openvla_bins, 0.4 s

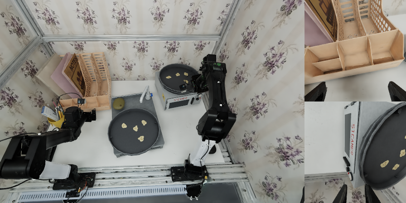R 240 -72 819, -14 27 95, -28 -93 22, 24. L -414 53 888, -8 -42 90, 99 6 11, 88. Camera 844, 2 -62 -78

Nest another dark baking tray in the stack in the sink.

133 121 134 128 128 128 71 128 128 128 128 128 128 255
